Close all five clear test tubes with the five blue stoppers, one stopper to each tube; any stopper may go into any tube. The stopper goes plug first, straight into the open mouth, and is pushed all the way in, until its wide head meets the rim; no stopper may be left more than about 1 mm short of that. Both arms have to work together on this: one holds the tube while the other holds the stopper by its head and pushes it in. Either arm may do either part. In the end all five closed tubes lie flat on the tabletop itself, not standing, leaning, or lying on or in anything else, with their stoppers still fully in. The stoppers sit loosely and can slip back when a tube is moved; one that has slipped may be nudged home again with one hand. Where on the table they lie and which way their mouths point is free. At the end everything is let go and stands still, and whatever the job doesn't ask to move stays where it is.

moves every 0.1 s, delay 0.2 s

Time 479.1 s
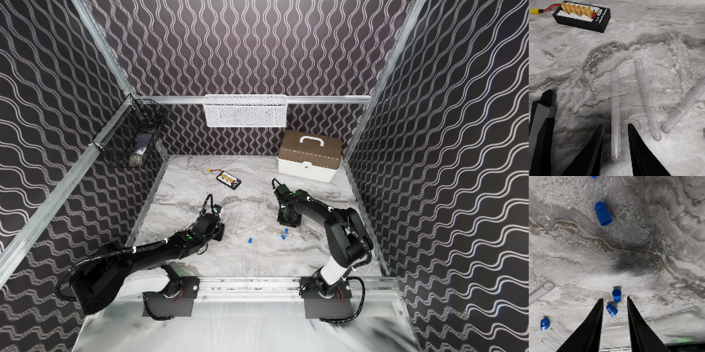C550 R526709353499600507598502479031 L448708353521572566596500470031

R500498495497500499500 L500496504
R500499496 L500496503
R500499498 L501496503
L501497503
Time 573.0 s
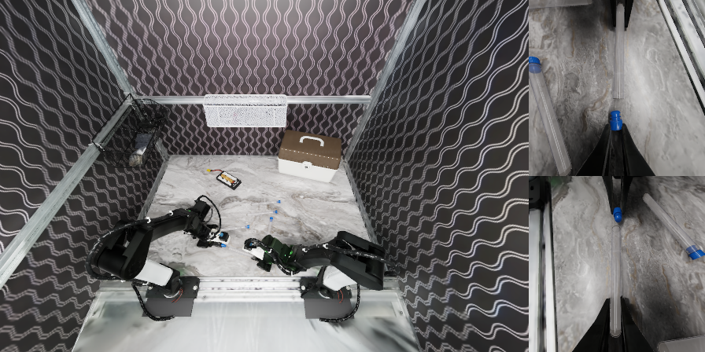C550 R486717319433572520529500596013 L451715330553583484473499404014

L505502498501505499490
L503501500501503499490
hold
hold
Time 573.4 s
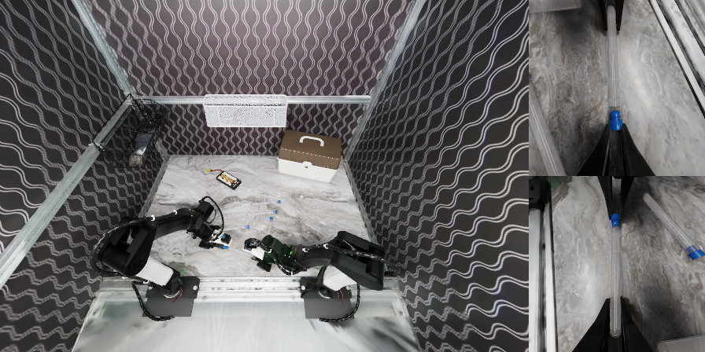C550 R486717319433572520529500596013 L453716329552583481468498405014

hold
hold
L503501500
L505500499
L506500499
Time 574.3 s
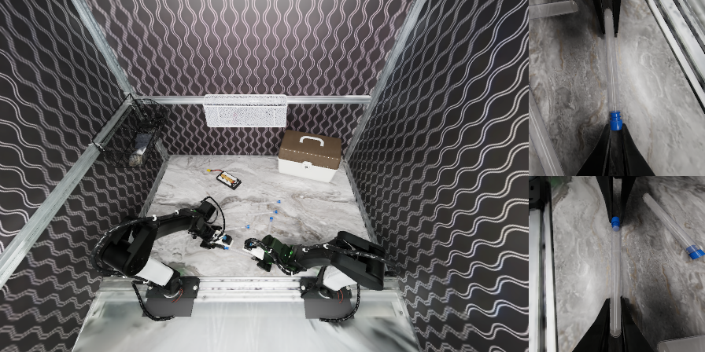C550 R486717319433572520529501596013 L455716329552583481465500406014

L506500498
L506500498
L506501498
L505500498
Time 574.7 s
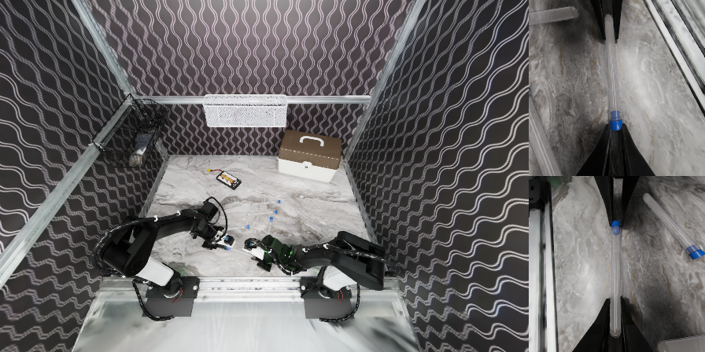C550 R486717319433572520529501596013 L456716328552583480465499406014

L504500498
L500500500
hold
hold
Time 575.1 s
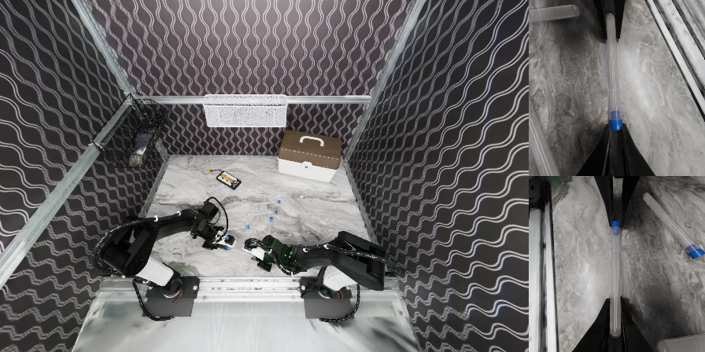C550 R486717319433572520529501596013 L456716328551584480467498406014

hold
L501500501500500500526
L501500501500500500526
L500500500500500500519
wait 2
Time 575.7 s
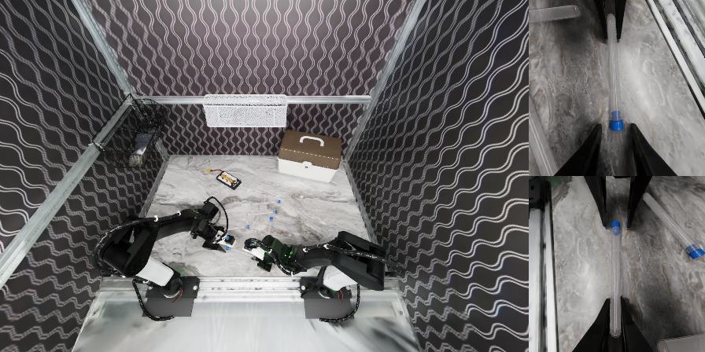C550 R486717319433572520529501596013 L457716328552583481467499406038

hold
R499500501500500500526
R499500501500500500526
R499499501500500500520
hold
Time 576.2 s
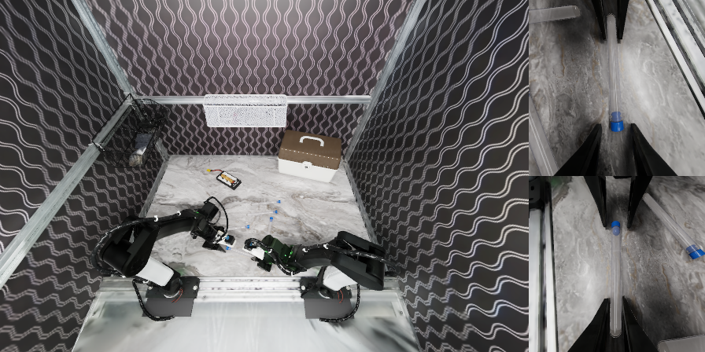C550 R486717319433571520529500596037 L457716328552583481467499406038

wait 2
R499493500 L499494500
R500488500 L497488501
R500477500 L494477502
R501468500 L491468502
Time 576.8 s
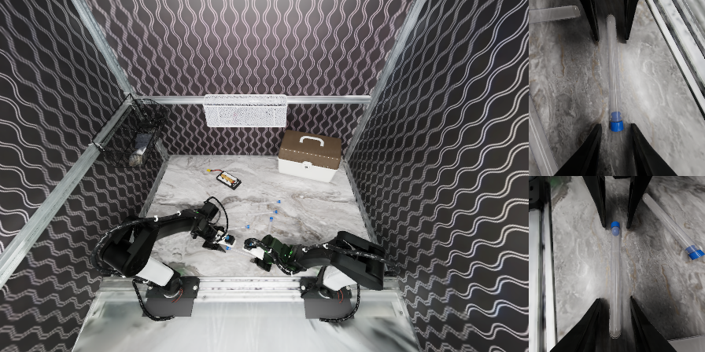C550 R486716319433572520529501596038 L457716328551583480466498406038

R502476499 L492473501
R504490497 L493484497
R508505496498500496500 L494495493
R508508496498500496500 L495498494
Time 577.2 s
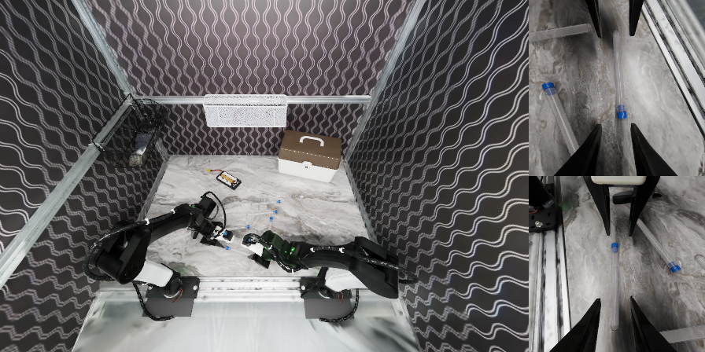C550 R484706320430569522529500596038 L456708330552583482466501406038

R505505498 L497498497
R504504498 L497498498
R503503498 L498498499
R503502499 L499498500
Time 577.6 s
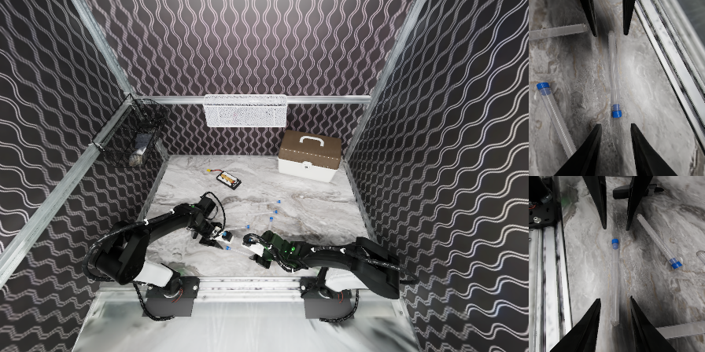C550 R485708320432571521529500596038 L455708329551584480466498406038

R502501499
hold
hold
hold
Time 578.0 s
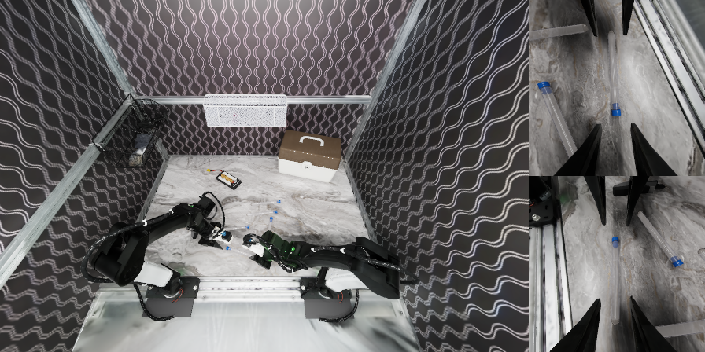C550 R486708320433571520529500596038 L455707329551584480466498406038

hold
hold
hold
hold
hold
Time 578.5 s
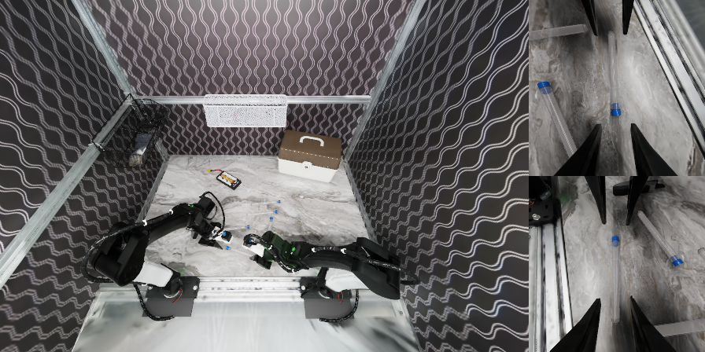C550 R486708320433571520529500596038 L455707329551583480466498406038

L499508500500500500470
L498515500500500500470
L498520500500500500485
L498524499
L500521500
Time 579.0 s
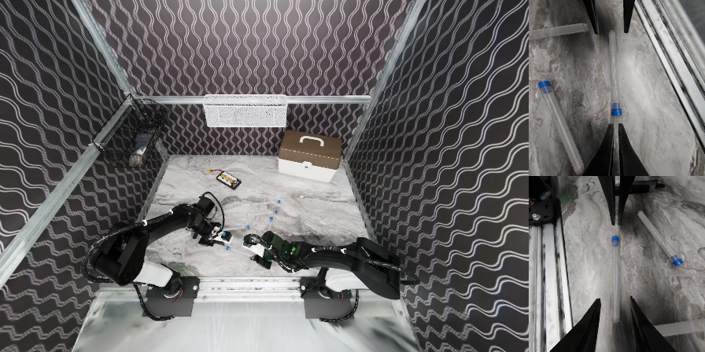C550 R486708320433571520529500596038 L454709329552583481466499406007

L500518501
L500513501
L500510500
L503508498
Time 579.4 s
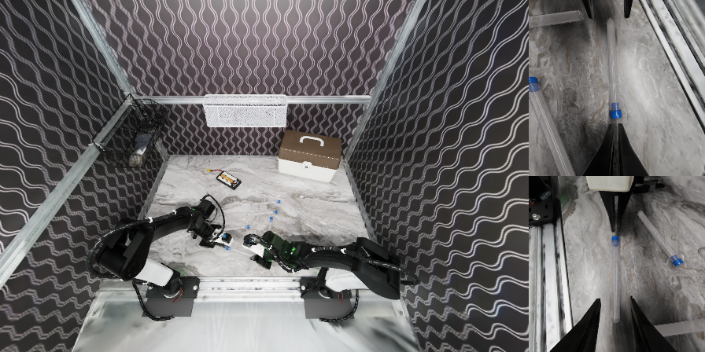C550 R486708319433571520530501596038 L454713329552583481466500406006

L506508496
L508508494
L509508493
L506508493497499501500
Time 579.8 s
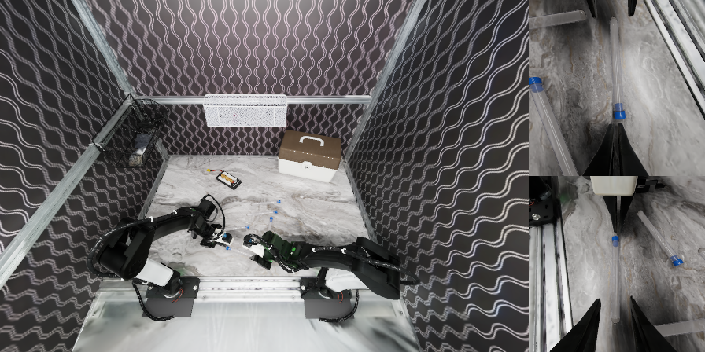C550 R486708319433571520530501596038 L455713330552583482466502406006

L503507495497499501500
L501507496497499502500
L501507496
L500507496
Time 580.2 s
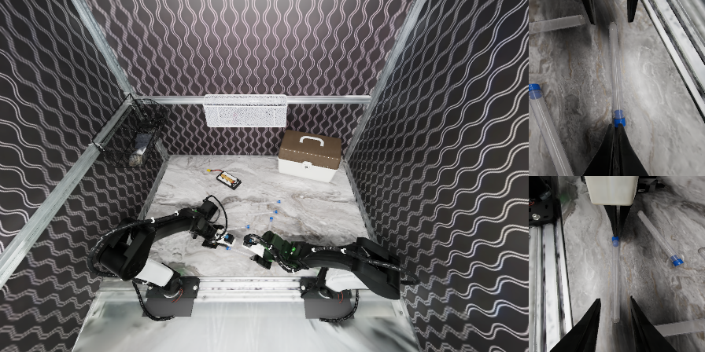C550 R486708319433571520530501596038 L457714329553583482466501406006

L500507497
L496505498
L492503500
L491496501
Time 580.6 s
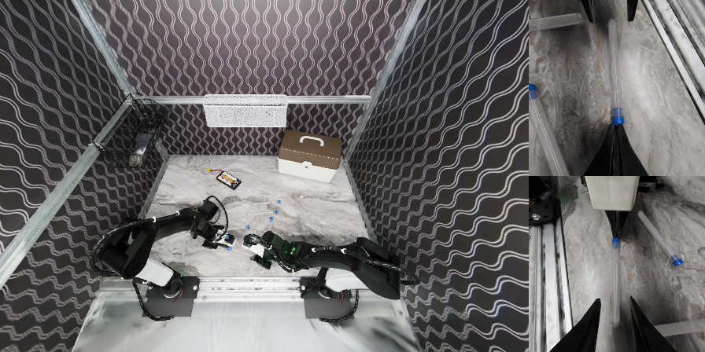C550 R486708319433571520530501596038 L457715328552583480466499406006

L492491500
L494479499
L497468501
L499470503503501499524
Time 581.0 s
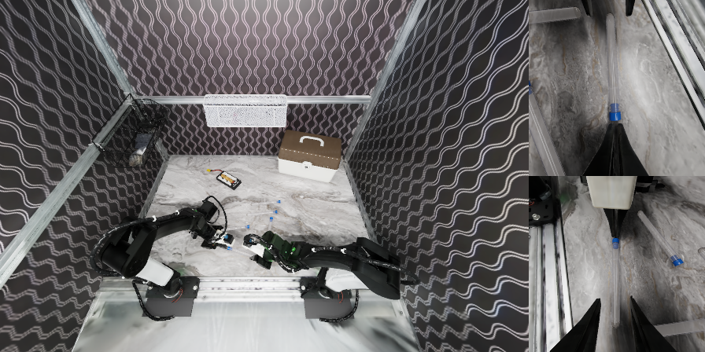C550 R486708319433571520530501596038 L455714327551583478467496406006

L498480502502500499524
L496492498500500500513
L497495499
L498495501
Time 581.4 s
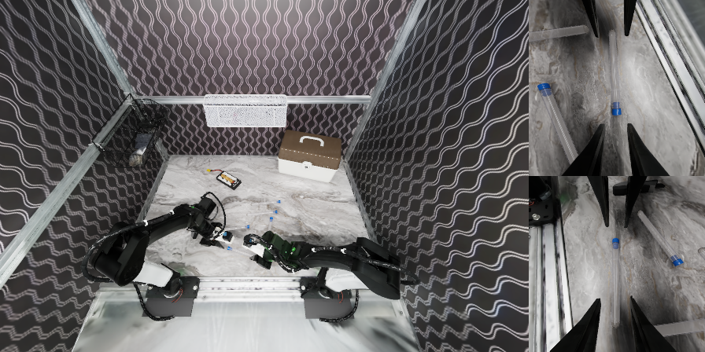C550 R486708319433571520530501596038 L455708328551583480466498406030

L499495501
L499495502
L500495503
L501496503
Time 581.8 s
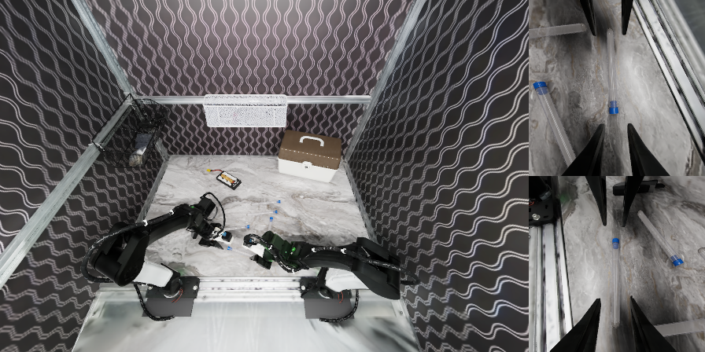C550 R486708319433571520530501596038 L455708328551583479466497406030

L501498502
hold
hold
hold
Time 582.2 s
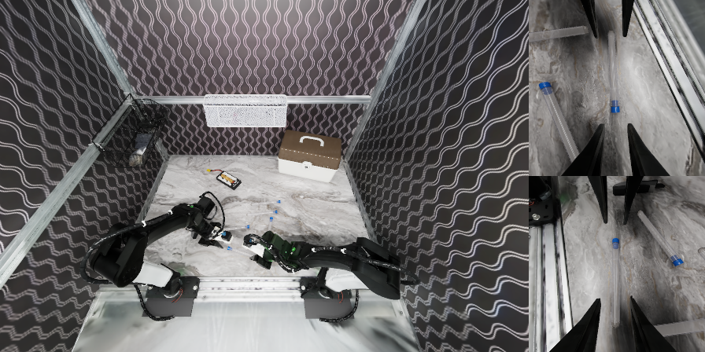C550 R486708319433571520530501596038 L455707328552583480466499406030

R500485500500500500512 L500485500500500500521
R500470500500500500512 L500470500500500500521
R499451501500500500507 L500452500500500500511
R497439502 L499444498
R500459500 L497463492496500502500
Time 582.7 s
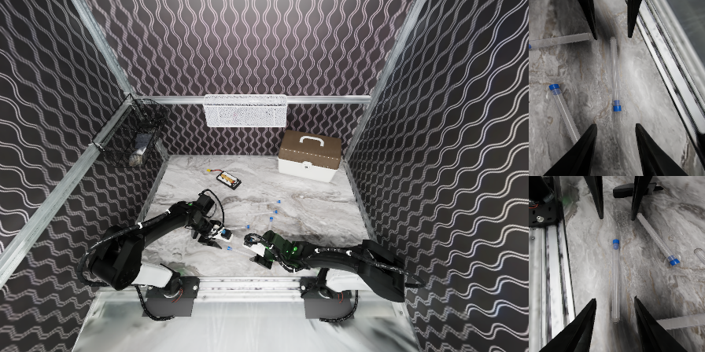C550 R485698320431569521530500596050 L456696331553583484466503406051

R506486497497500495500 L495484489494500503500
R509507495496500492500 L494502487493500503500
R508509496496500493500 L496505491495500503500
R504504498498500496500 L498504495497500502500
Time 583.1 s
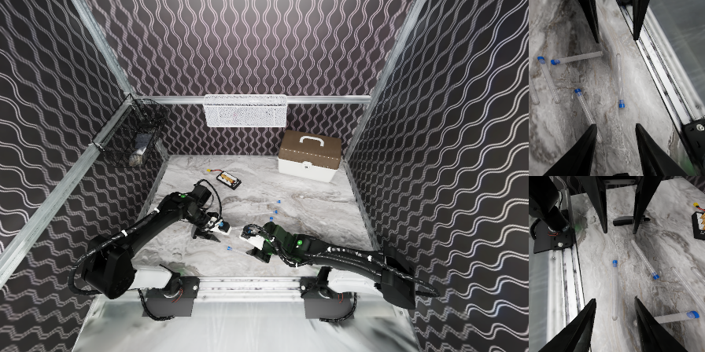C550 R485689320431569522530500595050 L455688330553583483466502406051

L499504496
L499504497
R498497501 L499504498
R497496501 L499504499
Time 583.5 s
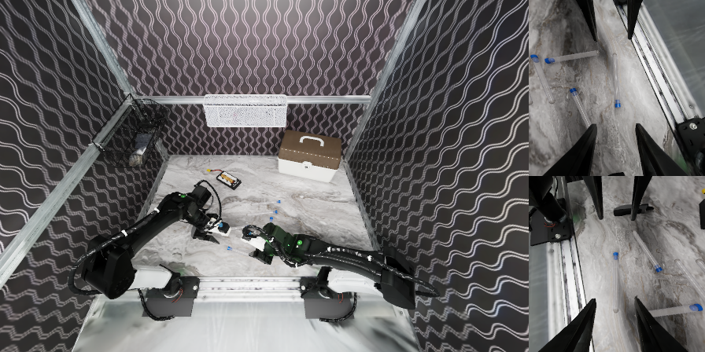C550 R487691320434572520530501595050 L455688329552583481466500406051

R498497501 L499504499
L499504499
L499503499
hold
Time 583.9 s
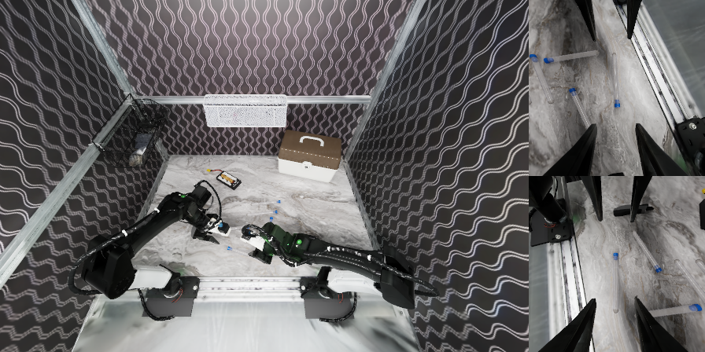C550 R486691320433572520530501595050 L455689329552583481466500406051

hold
hold
hold
hold
